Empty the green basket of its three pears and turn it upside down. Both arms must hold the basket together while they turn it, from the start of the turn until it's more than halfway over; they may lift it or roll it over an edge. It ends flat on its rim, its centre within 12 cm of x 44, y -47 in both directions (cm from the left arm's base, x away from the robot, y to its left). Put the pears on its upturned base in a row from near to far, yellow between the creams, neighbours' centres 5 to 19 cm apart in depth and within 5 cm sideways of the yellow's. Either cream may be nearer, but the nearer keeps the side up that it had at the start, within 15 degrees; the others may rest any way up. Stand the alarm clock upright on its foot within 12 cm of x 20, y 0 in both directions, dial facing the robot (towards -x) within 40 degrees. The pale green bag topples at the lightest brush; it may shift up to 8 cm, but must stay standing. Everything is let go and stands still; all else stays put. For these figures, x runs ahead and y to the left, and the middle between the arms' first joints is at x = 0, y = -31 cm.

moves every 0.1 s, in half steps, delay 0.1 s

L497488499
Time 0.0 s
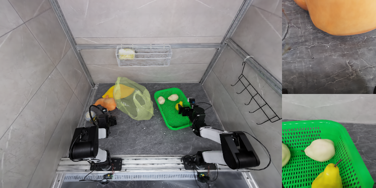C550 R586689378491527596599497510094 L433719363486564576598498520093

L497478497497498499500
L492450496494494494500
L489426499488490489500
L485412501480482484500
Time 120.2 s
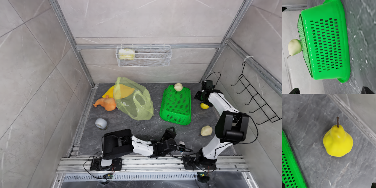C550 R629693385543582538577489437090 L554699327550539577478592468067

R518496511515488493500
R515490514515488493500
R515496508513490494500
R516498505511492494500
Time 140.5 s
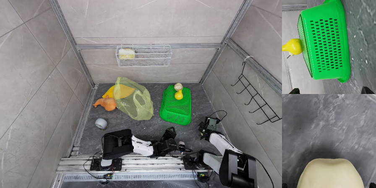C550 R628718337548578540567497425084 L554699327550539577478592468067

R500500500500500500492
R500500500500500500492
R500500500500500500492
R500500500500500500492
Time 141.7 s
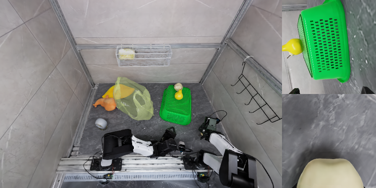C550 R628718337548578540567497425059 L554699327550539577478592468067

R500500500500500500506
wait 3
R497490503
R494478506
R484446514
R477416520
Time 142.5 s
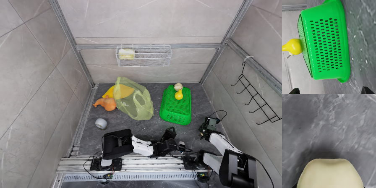C550 R627717337547579539567497426059 L554699327550539577478592468067

R470382529
R470372523499506498500
R461382517493508498500
R458396512491510497500
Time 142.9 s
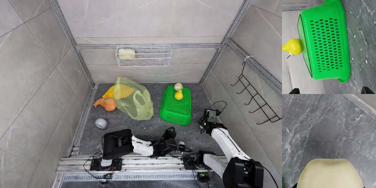C550 R620694347545576546570502429059 L554699327550539577478592468067

R452430514487510498500
R451454517489512497500
R456470515491514497500
R455478524494514496500
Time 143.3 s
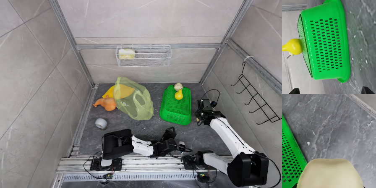C550 R610688353544579543570499429059 L554699327550539577478592468067

R452478533498512494500
R446478541500512494500
R467480526502510493500
R467478528503510495500
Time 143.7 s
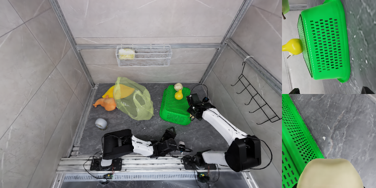C550 R600687360545580541570498428059 L554699327550539577478592468067

R464478531502510493500
R446474548502508493500
R461480534502506493500
R463482529502508493500
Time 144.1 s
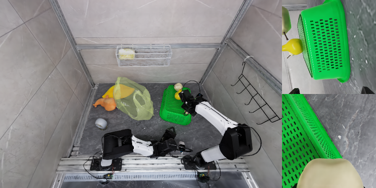C550 R591686368544580541569498428059 L554699327550539577478592468067

R463480529501508491500
R449478543501508491500
R461482530499506492500
R472492522499506492500
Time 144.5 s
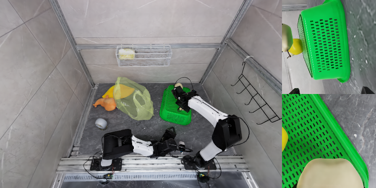C550 R583685375545580541568499427059 L554699327550539577478592468067

R480496515499506492500
R477500518499506492500
R480498515499504492500
R490502508499504492500
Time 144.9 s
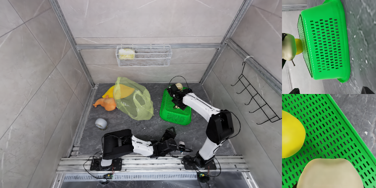C550 R578687379545580540567499426059 L554699327550539577478592468067

R498504501501504489500
R502506499501504489500
R500510500501502491500
R500512500501502491500
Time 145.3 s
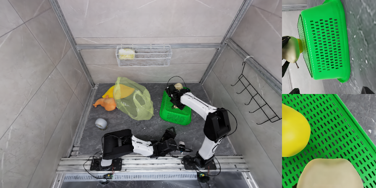C550 R577689379546580539567498426059 L554699327550539577478592468067

R502514499501502491500
R503518497499502490500
R504516494499502490500
R504512494499502490500
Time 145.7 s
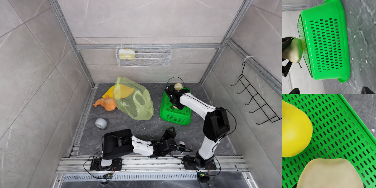C550 R577691380546580540567499426059 L554699327550539577478592468067

R506506494499502492500
R504502494499502492500
R506502494499502490500
R506502492499502490500
